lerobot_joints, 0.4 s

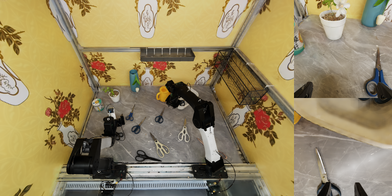R joints 23 135 125 -75 0 57, 442 -119 83, 7 2 -100, -55 -83 -5, 31. L joints -2 79 14 42 -4 -5, 352 310 97, 92 5 -39, 7 -100 5, 87. Camera -126 69 888, 63 1 -77, 0 -100 -1
{"right_j1.pos": 23.0, "right_j2.pos": 135.3, "right_j3.pos": 124.5, "right_j4.pos": -74.9, "right_j5.pos": 0.5, "right_j6.pos": 57.0, "right_grip.pos": 35, "left_j1.pos": -2.2, "left_j2.pos": 78.7, "left_j3.pos": 14.1, "left_j4.pos": 41.6, "left_j5.pos": -3.8, "left_j6.pos": -5.1, "left_grip.pos": 100}

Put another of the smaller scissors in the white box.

{"right_j1.pos": 29.2, "right_j2.pos": 133.5, "right_j3.pos": 123.9, "right_j4.pos": -77.9, "right_j5.pos": 0.6, "right_j6.pos": 60.4, "right_grip.pos": 36, "left_j1.pos": -2.2, "left_j2.pos": 78.7, "left_j3.pos": 14.1, "left_j4.pos": 41.6, "left_j5.pos": -3.8, "left_j6.pos": -5.1, "left_grip.pos": 100}
